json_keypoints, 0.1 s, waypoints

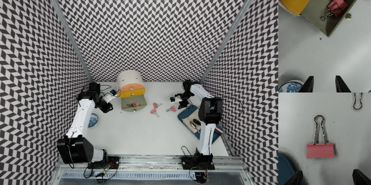R 425 -251 59, -2 31 -95, 97 22 5, 74. L 305 277 208, 31 -28 -91, -66 -75 0, 31. Camera -103 64 880, 63 1 -78, 1 -100 -1
{"right": {"points": [427.8, -288.0, 173.6, 378.9, -261.7, 57.2, 471.0, -241.1, 61.5]}, "left": {"points": [267.5, 309.9, 316.7, 288.0, 257.3, 207.8, 321.8, 296.0, 207.6]}}

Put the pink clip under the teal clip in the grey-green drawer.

{"right": {"points": [423.5, -284.9, 162.2, 366.9, -255.9, 49.8, 459.4, -235.0, 48.7]}, "left": {"points": [259.8, 310.7, 315.1, 279.8, 257.8, 206.1, 313.7, 296.8, 205.7]}}
